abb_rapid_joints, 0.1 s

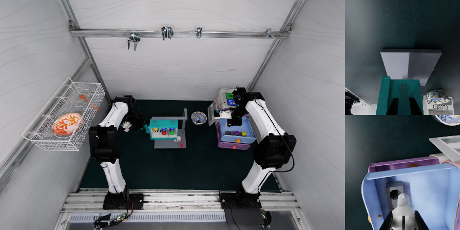R joints 2 105 104 -80 -2 -77, 371 -288 200, 15 4 -99, 97 -21 14, 24. L joints -2 111 97 -77 25 -92, 365 227 144, -2 -42 -91, 100 0 -2, 10. Camera -125 64 865, 64 -2 -76, -1 -100 1
T_ROB_R: MoveAbsJ [1.6,104.6,104.1,-80.5,-2.5,-76.7], vmax, fine, tool0;
T_ROB_R: g_MoveTo 23.9;
T_ROB_L: MoveAbsJ [-2.0,110.9,97.4,-76.5,24.7,-91.7], vmax, fine, tool0;
T_ROB_L: g_MoveTo 10.1;

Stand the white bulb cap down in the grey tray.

T_ROB_R: MoveAbsJ [-1.0,108.5,106.0,-85.5,0.2,-84.5], vmax, fine, tool0;
T_ROB_R: g_MoveTo 13.0;
T_ROB_L: g_MoveTo 0.0;
